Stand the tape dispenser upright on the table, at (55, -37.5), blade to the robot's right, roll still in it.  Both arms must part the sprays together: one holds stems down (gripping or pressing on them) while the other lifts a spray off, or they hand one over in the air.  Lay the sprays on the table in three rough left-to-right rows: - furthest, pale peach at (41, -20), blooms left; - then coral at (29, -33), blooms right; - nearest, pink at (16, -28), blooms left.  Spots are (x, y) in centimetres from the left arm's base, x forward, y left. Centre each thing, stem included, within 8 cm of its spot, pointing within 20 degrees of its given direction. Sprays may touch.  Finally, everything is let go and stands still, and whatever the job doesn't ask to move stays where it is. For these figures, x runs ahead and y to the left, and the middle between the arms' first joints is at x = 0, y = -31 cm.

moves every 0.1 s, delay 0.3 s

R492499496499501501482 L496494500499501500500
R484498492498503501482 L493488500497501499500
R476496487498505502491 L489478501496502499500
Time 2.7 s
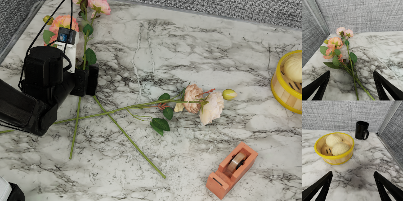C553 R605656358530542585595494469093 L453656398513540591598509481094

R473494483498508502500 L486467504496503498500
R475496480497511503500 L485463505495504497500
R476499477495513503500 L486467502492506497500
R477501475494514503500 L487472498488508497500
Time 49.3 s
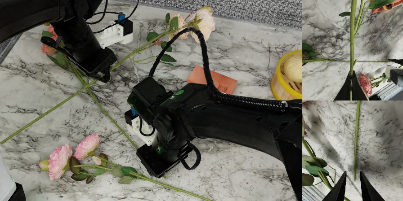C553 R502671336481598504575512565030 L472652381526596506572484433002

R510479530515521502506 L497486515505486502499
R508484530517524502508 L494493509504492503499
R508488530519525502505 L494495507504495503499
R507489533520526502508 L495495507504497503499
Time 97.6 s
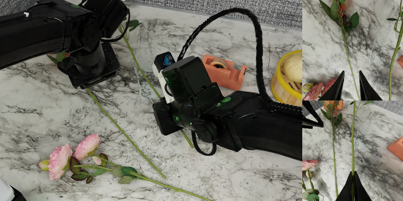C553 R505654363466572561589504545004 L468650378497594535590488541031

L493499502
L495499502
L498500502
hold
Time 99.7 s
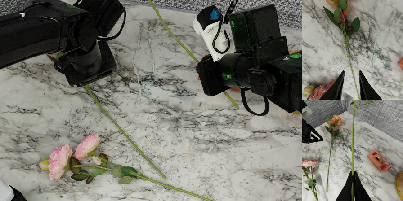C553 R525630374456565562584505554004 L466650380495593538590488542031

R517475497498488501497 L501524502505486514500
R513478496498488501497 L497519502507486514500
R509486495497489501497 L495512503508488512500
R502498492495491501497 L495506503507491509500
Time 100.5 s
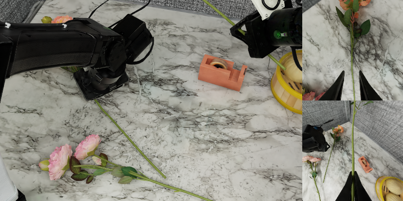C553 R538612378447561560577504564004 L465659381470585542582501557031

R501509499494494501497 L500513500
R501511498493495501497 L500512500
R500510499493495501497 L500512500
R500510499494495501497 L499511500
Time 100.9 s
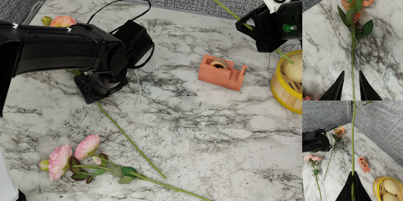C553 R540608378446560559575503566004 L465662381469585543581501558031

R498512498494495501497 L499509500
R496514497494496501497 L499507499
R495515497493496500497 L500505499
R495515498494497501497 L500505498
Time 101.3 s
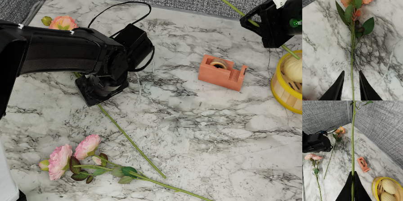C553 R542606379445560558574503567004 L465665381469585543581500558031

R495515498494497501497 L499505498499500503500
R495515498494497501497 L499505498499500503500
R496514498494497500497 L499504498
R497511498496498500497 L499501499
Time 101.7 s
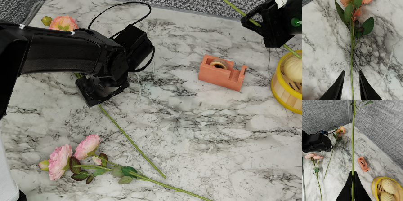C553 R541606378444560557574504568004 L465665381469584543581500558031

R498503498
R499497498
R499497499
R499497499
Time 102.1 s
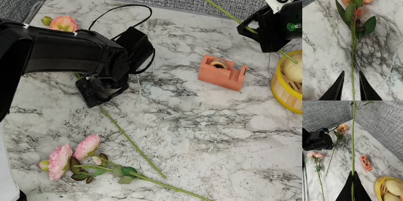C553 R541611378443563553572508569004 L464666381467584543581502559031

R500497499
R500497499
R500497499
R500498499
R500497499
R500498500
R500498500
R501498500 L500508501
R501498500 L500515502500501500500
R500498500 L499524503
L498529502500502500500
L498526503
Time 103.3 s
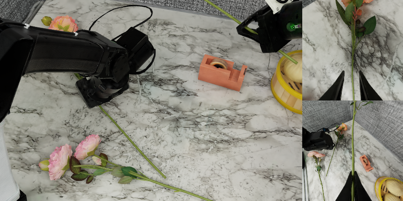C553 R540610378442563553572508569004 L465667381466584543581503558031

L499521504501503499500
L501515505502503498500
L500512504502502499500
L499511503
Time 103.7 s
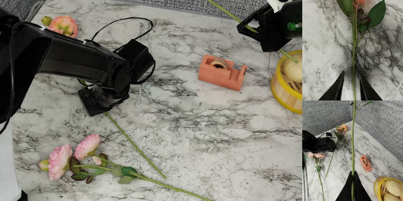C553 R540610378442562553572507569004 L464675381466584542582504557031

L499510502
L497510499
L497510497
L496510496497501500500
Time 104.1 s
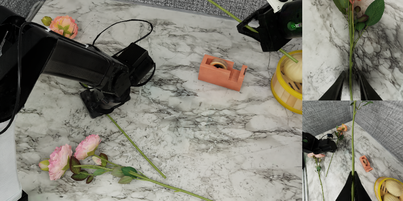C553 R540610378442562553572507569004 L465677383468583545582501557031

L496510496497501500500
L496510496497501500470
L497510495497501500470
L498509495496501499488
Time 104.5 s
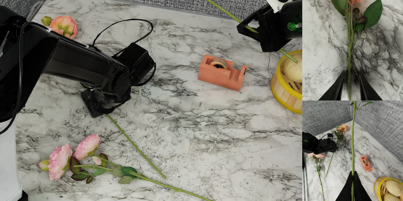C553 R540610378442562553572507569004 L465677383468582546582501557031

L499509494496501498500
L499509494496501498500
L499509494496500498500
L499495494496500498497
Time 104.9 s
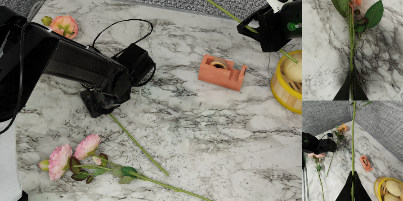C553 R540610378442562553572507569004 L465677384466582547583501556004

L499481494496500498497
L505472499496502497497
L512463504496503497497
L520458508496511495497
L525455510497518495497
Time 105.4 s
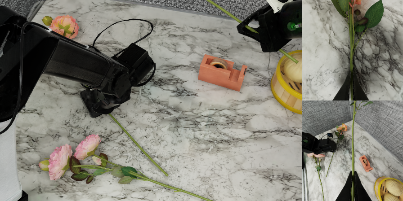C553 R541610378443562553572507569004 L464676383466582546583503556004

L527456506498524495497
L529455503499527496497
L523464502501520496497
L517472504502513496497
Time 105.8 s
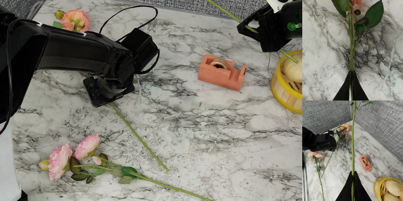C553 R541610378443562553572507569004 L469668384473586543589506545004

L513478504503507496497
L510479505503504496497
L510479506504503495497
L510478507505502495497
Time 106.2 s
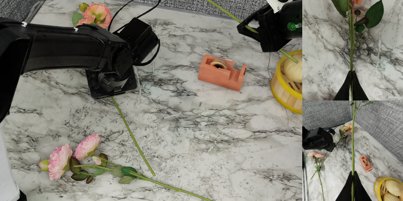C553 R541610378443562553572507569004 L472664383479587544595507531004

L509480507505501495497
L506485505504501496497
L503493502
hold
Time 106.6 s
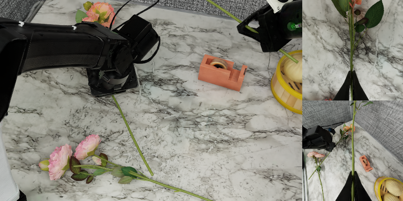C553 R541610378443562553572507569004 L474661384482587546596504529004

L500503500
L500503500
L500502500
L500502500
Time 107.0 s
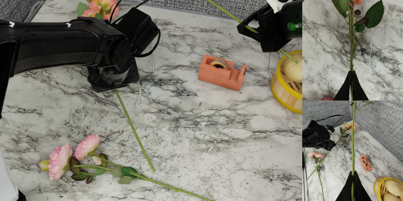C553 R541610378443562553572507569004 L475658385485587548596501529004

L500502500
L500502500
L500502500
L499502500
L499502499
L499502499
L499503499
L507495497500508501497
L516487495501516501497
L523481493501523500497
L526476492503527499497
L526476492503528498497
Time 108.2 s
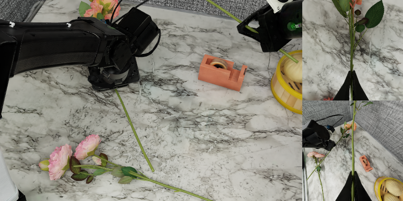C553 R541610378443562553572507569004 L476658385486587548597502524004

L526479490503529498497
L526483489502529499497
L527484488502530499497
L527485488502530498497
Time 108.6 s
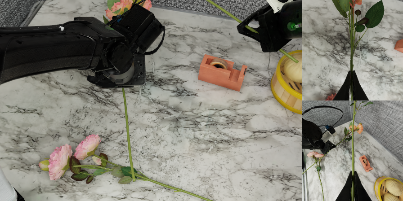C553 R541610378443562553572507569004 L484652382501586552600501498004

L527485488502530498497
L527486487502530497497
L527486487502530497497
L527487486502530497497
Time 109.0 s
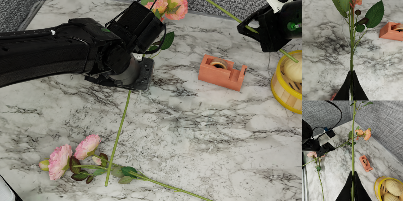C553 R541610378443562553572507569004 L490649378515586549595501470004

L527487485502531497497
L528487484502531496497
L528486484502531496497
L529486484503531495497
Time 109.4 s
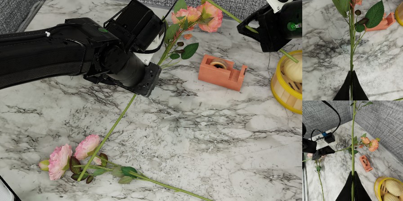C553 R541610378443562553572507569004 L496648374527586543583501445004

L529485484503531495497
L529486484502531495497
L530487485502532495497
L530490485501532495497
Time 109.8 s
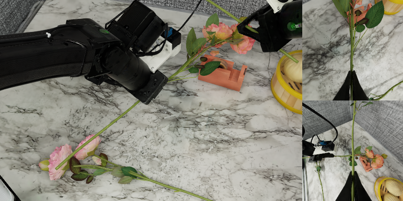C553 R541610378443562553572507569004 L501648369538587533565500424004

L530496483500532496497
L528502482499532497497
L528503481499532497497
L528504482499532497497
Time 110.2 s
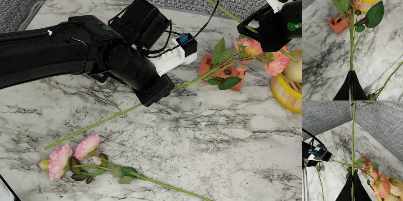C553 R541610378443562553572507569004 L507646365548585523541501409004

L528505483499532496497
L527510483499531496497
L525515483498529496497
L520521486498524496497
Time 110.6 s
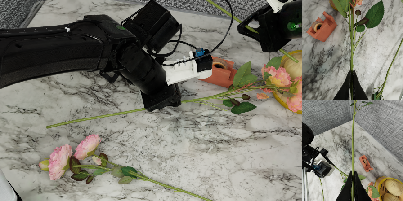C553 R541610378443562553572507569004 L513649361551586508514501401004

L516524489497518496497
L513527491498513495497
L512530491498509494497
L510524490497506495497
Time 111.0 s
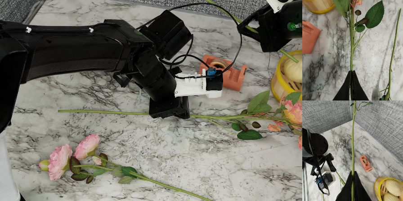C553 R541610378443562553572507569004 L517657358550587496492501400004

L510522491497505495497
L511518494498504494497
L509517494497503494497
L508518493496503495497
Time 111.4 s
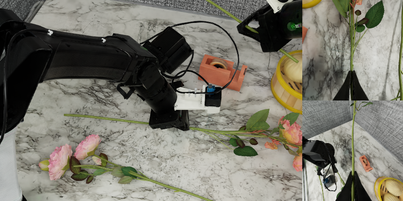C553 R541610378443562553572507569004 L518665356550587494487501401004

L508516493496503496497
L508513493496503496497
L507512492496503496497
L505513491496502497497
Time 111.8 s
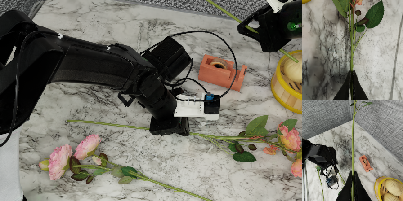C553 R541610378443562553572507569004 L518670356551586495486502401004

L504515491496502498497
L503516491495502499497
L502516491495502499497
L500514491495502500497
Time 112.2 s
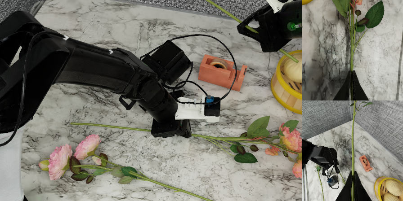C553 R541610378443562553572507569004 L520672357553584495486504401004

L499513491495502501497
L498512491495502501497
L498511491494502501497
L498511491494501501497
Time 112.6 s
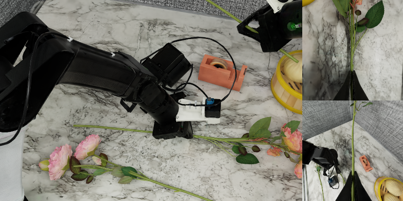C553 R541610378443562553572507569004 L521673357555584495485504401004

L498511491495501501497
L497510491495501502497
L496508492496501502497
L496506493497501502497
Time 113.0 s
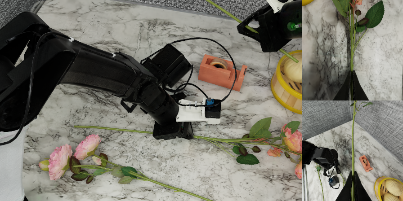C553 R541610378443562553572507569004 L521674356555583494485503401004

L496505494498501502497
L496504495
L496504496
L497503497
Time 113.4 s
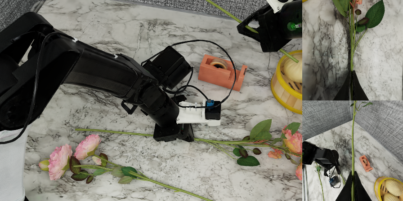C553 R541610378443562553572507569004 L521675355555583492485501401004

L498502498
L498502499
L498502499
L498502499
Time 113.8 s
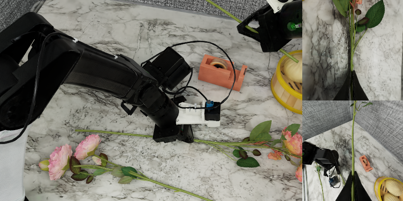C553 R541610378443562553572507569004 L521675355555583491484500401004

L498501499
L498501499
L498501499
L498501499
L498501499
L498501499
L498501499
hold
L499501500500500501528
L499501500500500501528
L502498503500499499520
L505497510502497497500
L506497511502497497500
L506497511503496497500
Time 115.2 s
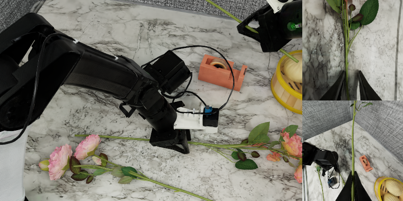C553 R541610378443562553572507569004 L519676352552585487481497402030

R501509500500497499497 L505489511503496498500
R501519500500493499497 L503481512502496498500
R500530499499489498497 L503472512502496497500
R500538500499486498497 L502462512503496497500
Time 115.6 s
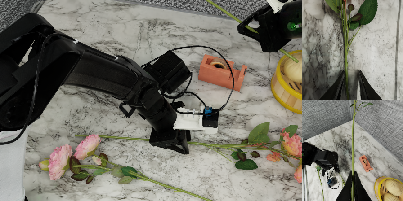C553 R541610378443562553572507569004 L519676352552585487480497402031

R501543501500485497497 L503451509504494495500
R500544500501484497497 L507442508507493493500
R500543500501483498497 L514434510512492490500
R499542501502483498497 L516433508514491490500
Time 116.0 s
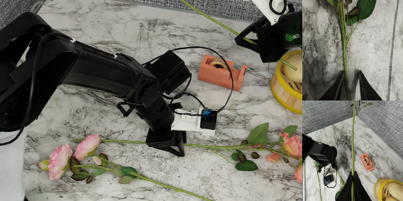C553 R541621377440566545565508576004 L514675349545588484481492402031

R500543501502484498497 L514436507512492490500
R500544499501484498497 L510437507509492490500
R500544499500483499497 L510449512506493490500
R500544498500481499497 L513458515506493489500
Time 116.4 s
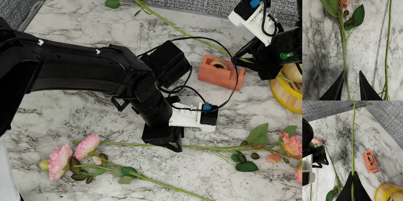C553 R542635378437569536554506584004 L514663346545589492482500402031

R501544498500480500497 L516465517506494489500
R501540498500479501497 L517468518506494488500
R502535498501479502497 L519467518506495487500
R502531496500480502497 L520467519506495487500
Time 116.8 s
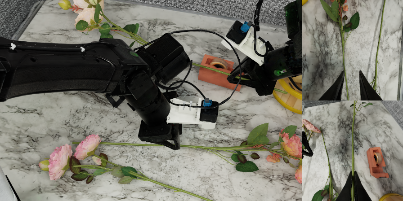C553 R543651378435572525540505591004 L511658345543590493484500401031

R501521494500484503497 L520469517506496487500
R500518492499488503497 L517476513505497489500
R499515492498491504497 L511487508503499493500
R498513494497493504497 L506495504501500496500
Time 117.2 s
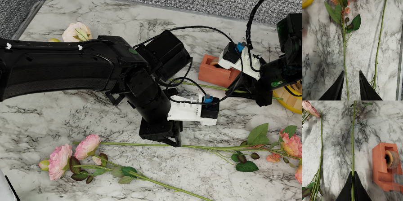C553 R544664379433573514524503597004 L514653346547588496487503401031

R498514495497496504497 L503499502
R499512494496497504497
R498510494496498504497
R499511493496499504497 L499502500
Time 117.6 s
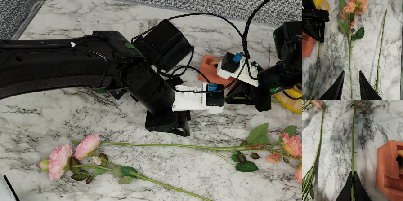C553 R544669379432573510517502599004 L517650348553585499488507401031

R499513493495499504497 L499502500
R499515492495499503497 L499503500
R499517490494499503497 L499503500
R500515490494500503497 L499502500
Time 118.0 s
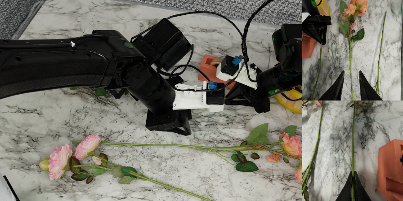C553 R544670379432572511516500599004 L517649348554584499488507401031

R501514489493500502497 L499502499
R501512488493500502497 L499502499
R501511489493500502497 L499502499
R501511488493500502497 L499502499
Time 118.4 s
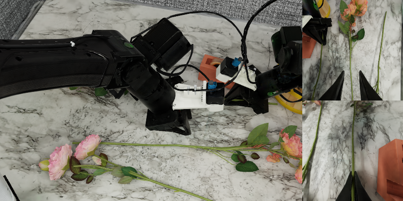C553 R544671380431571512516499599004 L517649349554584499488507401031

R501511488492500502497 L499502499
R501510489493500501497 L499502499
R501507491494500500497 L499502500
R500504492496500499497 L499502500
